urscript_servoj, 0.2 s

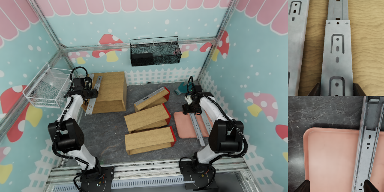R joints -5 91 72 -58 -3 -9, 330 -326 118, 21 3 -98, 6 -100 -2, 69. L joints 9 103 90 -34 9 7, 495 362 197, 68 -3 -73, -2 -100 3, 41. Camera -104 2 863, 63 -2 -77, -6 -100 -3
servoj([-0.0804, 1.5948, 1.2585, -1.0163, -0.0600, -0.1510]) # right
rq_move(64) # right
servoj([0.1642, 1.8023, 1.5769, -0.5967, 0.1515, 0.1204]) # left
rq_move(143) # left

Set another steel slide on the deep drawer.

servoj([-0.2230, 1.4925, 1.0621, -0.8019, -0.0960, -0.2718]) # right
rq_move(65) # right
servoj([0.1574, 1.8039, 1.6036, -0.5561, 0.1048, 0.1076]) # left
rq_move(255) # left
